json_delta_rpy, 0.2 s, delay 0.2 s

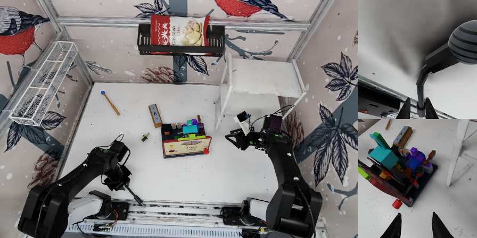R 305 -233 167, 44 68 -58, 69 -67 -27, 38. L 99 229 36, -20 -19 -96, 74 -67 -2, 18. Camera -108 -19 932, 54 2 -84, 4 -100 0

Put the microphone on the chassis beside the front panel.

{"right": {"grip": 0.41}, "left": {"position": {"x": -0.7, "y": -0.7, "z": -3.2}}}
